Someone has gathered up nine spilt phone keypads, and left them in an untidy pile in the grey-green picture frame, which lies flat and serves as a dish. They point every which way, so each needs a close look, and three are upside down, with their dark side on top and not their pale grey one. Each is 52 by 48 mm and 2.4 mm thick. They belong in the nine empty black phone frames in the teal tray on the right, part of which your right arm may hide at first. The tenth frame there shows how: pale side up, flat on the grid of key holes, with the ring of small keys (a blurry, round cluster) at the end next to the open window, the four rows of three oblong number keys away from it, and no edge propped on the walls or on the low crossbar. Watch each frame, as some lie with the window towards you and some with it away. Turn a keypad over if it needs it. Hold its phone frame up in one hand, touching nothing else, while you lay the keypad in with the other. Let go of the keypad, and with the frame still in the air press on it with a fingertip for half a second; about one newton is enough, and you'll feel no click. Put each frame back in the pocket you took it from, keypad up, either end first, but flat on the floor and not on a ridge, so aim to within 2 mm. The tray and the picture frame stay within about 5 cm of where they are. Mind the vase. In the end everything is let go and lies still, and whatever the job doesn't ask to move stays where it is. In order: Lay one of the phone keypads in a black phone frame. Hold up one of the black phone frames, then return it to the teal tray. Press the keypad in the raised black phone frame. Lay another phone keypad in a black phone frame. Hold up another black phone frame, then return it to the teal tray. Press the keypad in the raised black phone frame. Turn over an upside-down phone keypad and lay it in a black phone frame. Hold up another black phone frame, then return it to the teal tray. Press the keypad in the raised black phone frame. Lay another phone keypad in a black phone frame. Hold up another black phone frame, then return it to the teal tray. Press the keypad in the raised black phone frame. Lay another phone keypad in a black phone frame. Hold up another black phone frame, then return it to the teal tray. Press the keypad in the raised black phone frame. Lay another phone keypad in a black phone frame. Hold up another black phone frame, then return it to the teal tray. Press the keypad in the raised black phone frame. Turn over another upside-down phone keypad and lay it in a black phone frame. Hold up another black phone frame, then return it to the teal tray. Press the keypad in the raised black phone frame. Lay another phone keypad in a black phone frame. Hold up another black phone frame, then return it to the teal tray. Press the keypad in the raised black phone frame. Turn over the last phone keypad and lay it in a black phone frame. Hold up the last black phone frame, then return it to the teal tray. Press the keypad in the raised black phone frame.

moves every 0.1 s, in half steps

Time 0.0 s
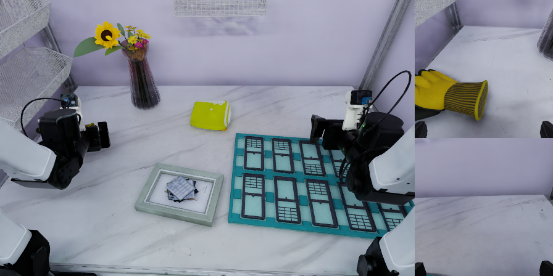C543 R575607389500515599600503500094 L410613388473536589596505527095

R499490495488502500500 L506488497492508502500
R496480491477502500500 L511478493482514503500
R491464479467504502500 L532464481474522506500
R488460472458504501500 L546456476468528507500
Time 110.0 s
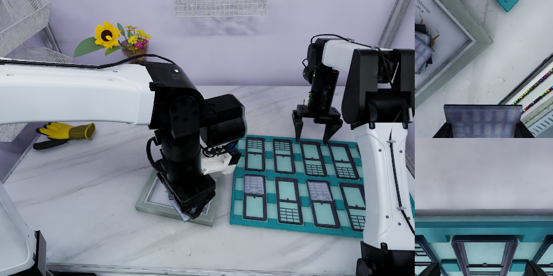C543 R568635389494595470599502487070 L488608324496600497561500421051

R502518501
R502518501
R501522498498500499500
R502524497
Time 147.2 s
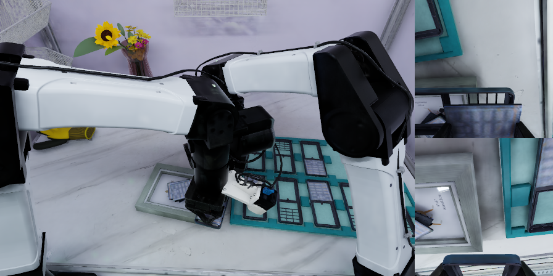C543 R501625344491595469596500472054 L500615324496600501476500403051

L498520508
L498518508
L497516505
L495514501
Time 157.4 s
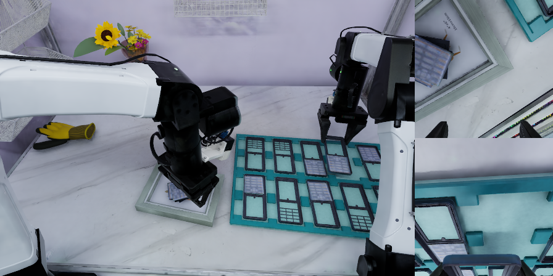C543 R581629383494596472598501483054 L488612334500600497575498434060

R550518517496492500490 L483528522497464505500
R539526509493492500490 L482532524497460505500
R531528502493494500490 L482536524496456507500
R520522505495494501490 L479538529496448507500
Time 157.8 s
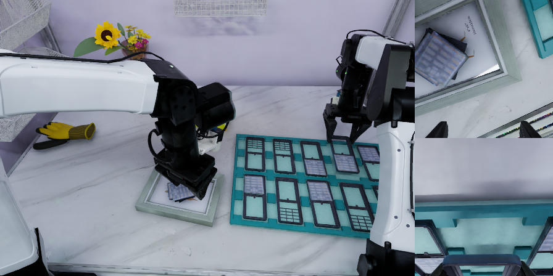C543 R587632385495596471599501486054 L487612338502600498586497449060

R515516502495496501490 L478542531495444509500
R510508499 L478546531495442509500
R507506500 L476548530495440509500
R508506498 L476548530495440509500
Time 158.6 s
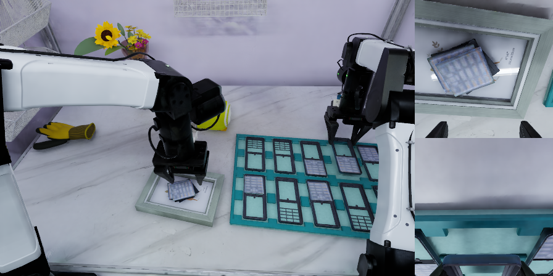C543 R588634385495595469599501487054 L483616346504600498600496496060

L478544518495462509500
L480542511494472510500
L479542509494472510500
L481542510494468510500
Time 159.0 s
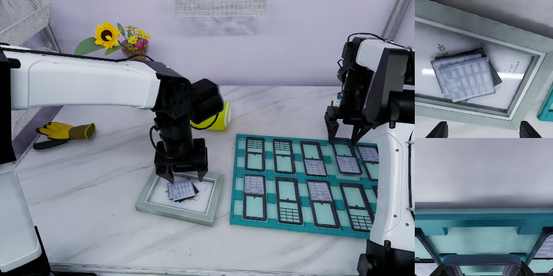C543 R588634385495595469599501487054 L483618348505600498599495510060

L478542510495470509500
L479542509494466510500
L478542506494464510500
L482540503496472511500
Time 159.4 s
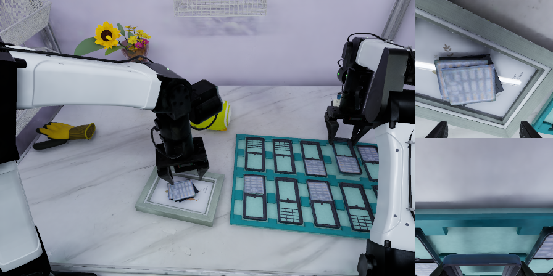C543 R588634385495595469599501487054 L482619349505600498597495525060

L480536502497482510500
L479534500496490511500
L479534500496492511500
L478532501496494511500
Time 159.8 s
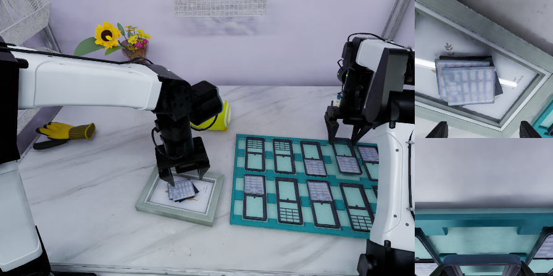C543 R588634385495595469599501487054 L482620349506600498595495530060

L479532500496496511500
L481528501497498510500
L487518502499498506500
L494506503
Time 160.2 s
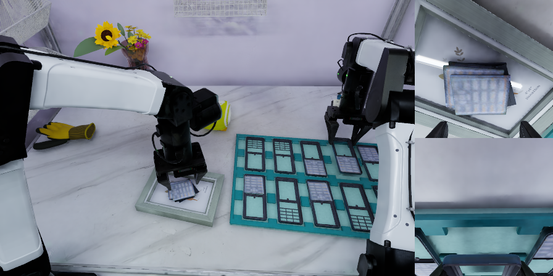C543 R588634385495595469599501487054 L480623349501600497595500531060

hold
hold
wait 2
R499510502 L499514502
R499518502 L496524502
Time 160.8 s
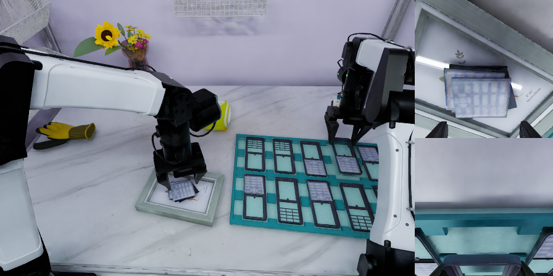C543 R588634385495595469599501487054 L480624349501600497595500531060

R499520502 L498526503
R498522499 L500526504
R498522496 L503522506
R498520496 L501520505
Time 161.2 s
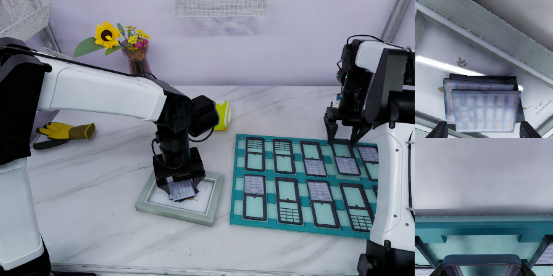C543 R588635386495595470599501487054 L479628349501600497595500532060

R499518497 L502518504
R498516496 L502516504
R498516496 L502512504
R499514495 L502508504
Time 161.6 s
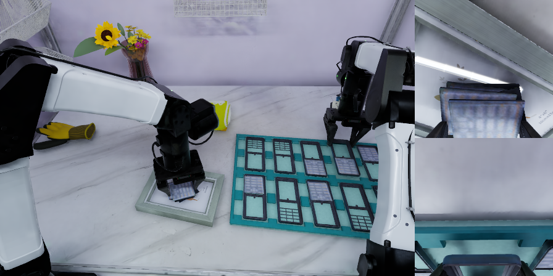C543 R589636386495595470599501487054 L479631350501600497594500533060

R499514495 L502504501
R499514495
R498514496
R498514496
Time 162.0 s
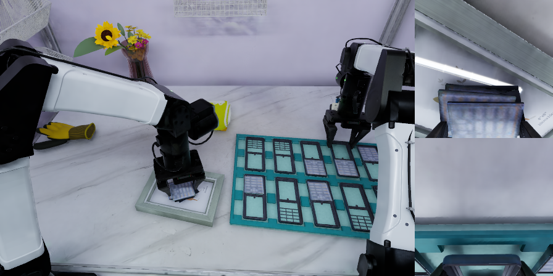C543 R588637386495595469599501487054 L479631350501600497595500533060

R498512499
R498512499
R498508499
R498506499
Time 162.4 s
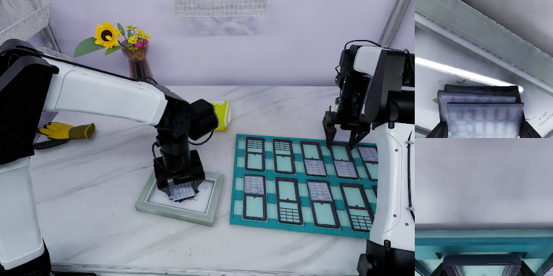C543 R588639385495595469599501487054 L479631350501600497595500532060

R498504499
hold
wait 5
R501504498500500500517 L503500499498500499487
R501502498500500500517 L503500499498500499487
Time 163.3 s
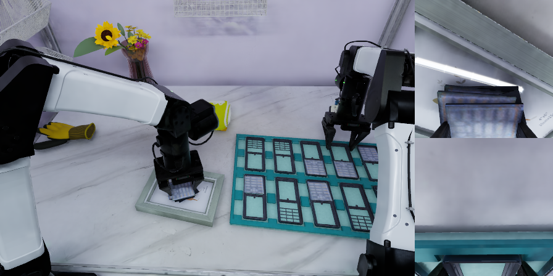C543 R588639385495595469599501487062 L479631350501600497595500531053

R500500500500500500513 L502500501500500500493
L502498501
R501498503
R501498503
L502498501500500500506
hold
R501494503
R501492503
R501480503 L502496501
R501468503 L502492501
R501454503504500498500 L502484501
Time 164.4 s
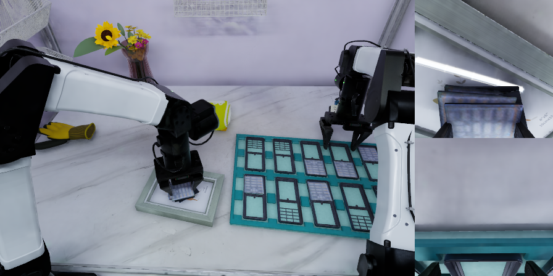C543 R588638386495595469599501487069 L479631350501600497595500531051

R500444500505500499500 L502478501
R499452497 L501472498501512498500
R500454500 L499468497501524498500
R501454503505500499500 L498460496501536498500
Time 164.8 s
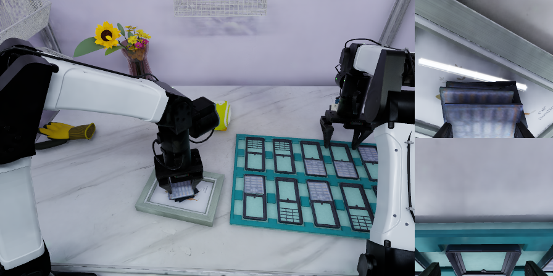C543 R588637385495595468599501487069 L479629350499600496597502526051

R500456504508500498500 L500450496501544498500
R501460503508500498500 L500440493502550497500
R501462503505500499500 L498434492503554495500
R502466501 L495444493503540495500
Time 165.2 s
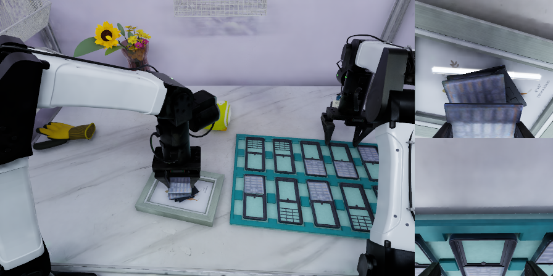C543 R588634386495595470599501487069 L479624350498600495600502504051

R500476500 L496446491503538495500
R498488499 L496452491503534495500
L497452489503534495500
L500456493504526493500
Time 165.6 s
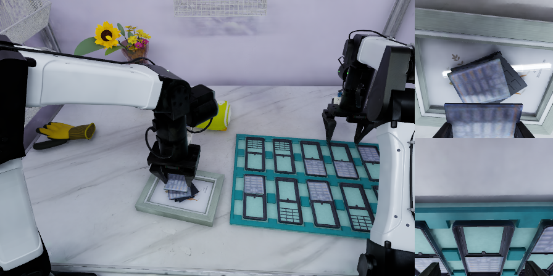C543 R588632385495595470599501487069 L478621349497600494599503489051

L501456494504526493500
L504458493504526493500
L502458492504528493500
L504460493505524491500
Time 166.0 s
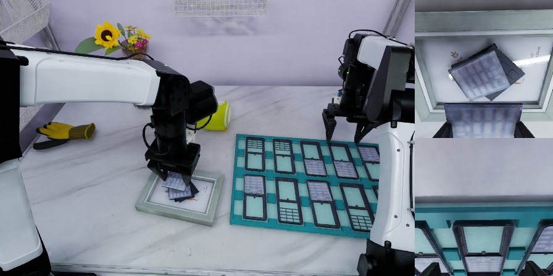C543 R588632385495595471599501487069 L478618348496600493597502477051

L504460493505526491500
L503460495505530491500
L505464496505524491500
L506468497507518492500
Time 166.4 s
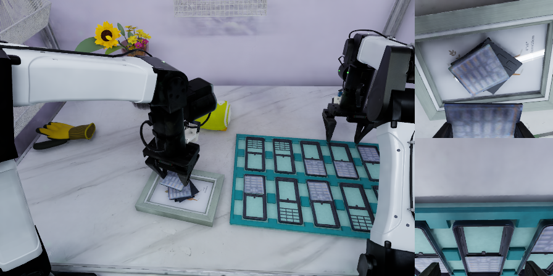C543 R588632385495595471599501487069 L478617348496600493594502467051

L506470497507510492500
L507472500507506492500
L507472500507504492500
L506472501507502492500
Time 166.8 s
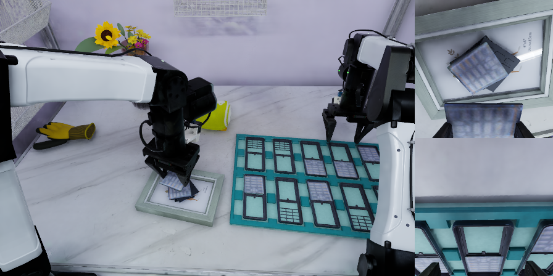C543 R588632385495595471599501487069 L478616347496600494593501464051

L506476501507502492500
L504486500
hold
hold
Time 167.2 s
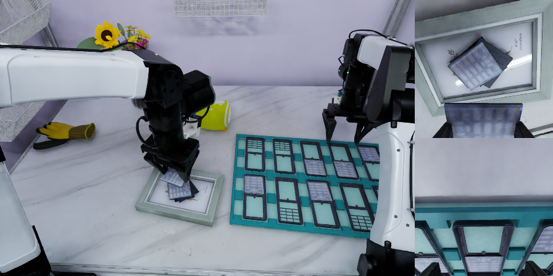C543 R588632385495595471599501487069 L479612347500600497593499463051

L500504500
L500504500
L500504500
L500504500
L500504500
L500504500
L500504500
L498504499
L498504499
L498504499
L498504499
L498504499
L498504499
L498504499
L498504499
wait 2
R498500480
R497498461
R492496433497500501500
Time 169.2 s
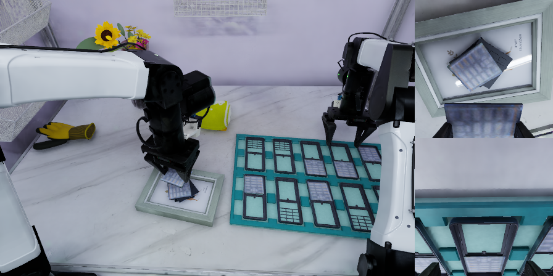C543 R587633381495595469599501487069 L479613347500600497593499463051

R491486423
R493486440
R495490440504498500500
R497498434
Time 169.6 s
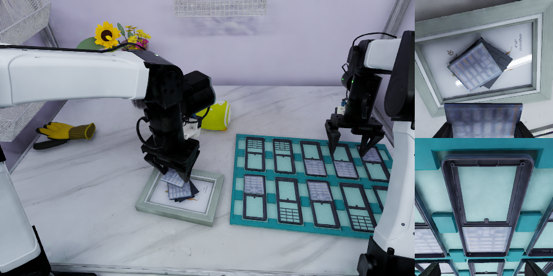C543 R585630370495595469599501487069 L479613347499600497593499463051

R494504418
R497500434501498503500
R498500448
R497506457
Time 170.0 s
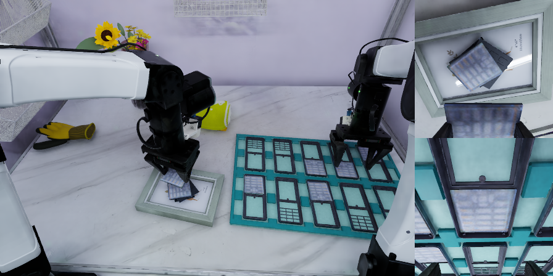C543 R585630360495595469599501486069 L478613347499600496593499463051

R496508451499496502500
R494506458
R498504464
R499504474
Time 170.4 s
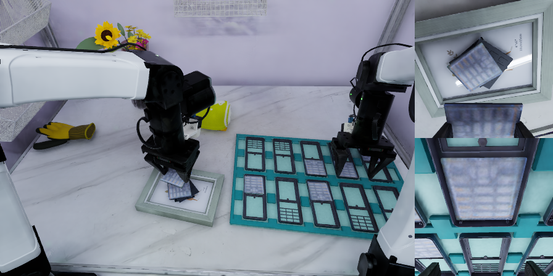C543 R584631354495595469599501486069 L478613347499600496593499463051

R500506477
R500508477498498503500
R498510471
R498510471
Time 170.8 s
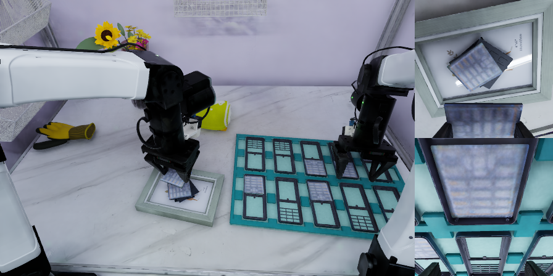C543 R584632352494595468599501486069 L478613347499600496593499463051

R497510473
R496508479
R497504485
R498502487
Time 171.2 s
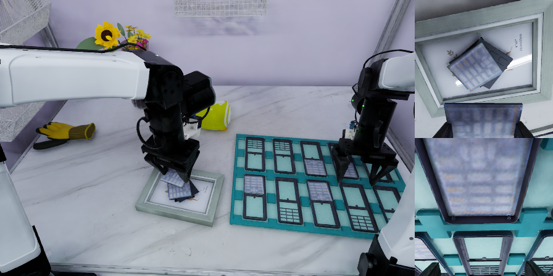C543 R584633351494595469599501486069 L479613347499600496593499463051

R496502486
R497502485
R497502485
R498500487
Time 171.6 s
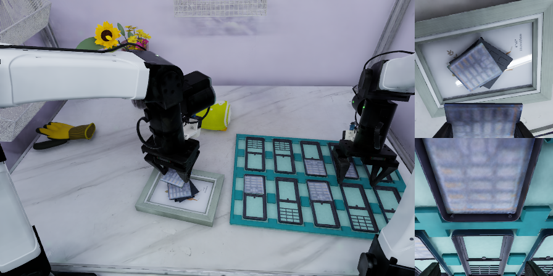C543 R584633350494595468599501486069 L479613347499600496593499463051

R497500494
R498500496
hold
hold
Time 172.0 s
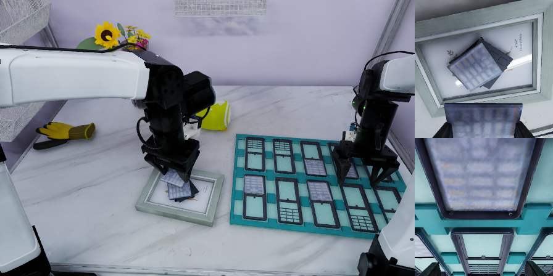C543 R584633349494595468599502487069 L479613347499600496593499463051

hold
R499510497498500499500
R498516499497500498500
R500518500
R501518503
R499522502
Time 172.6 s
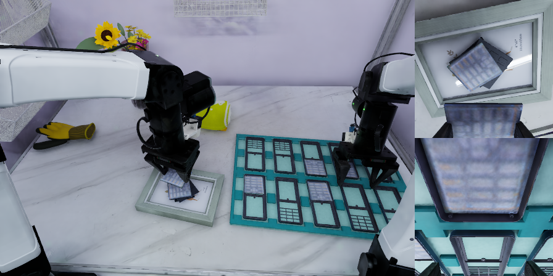C543 R584634349494595468599502487069 L479613347499600496593499463051

R499522502
R499520502
R500520500
R498522499493500500500
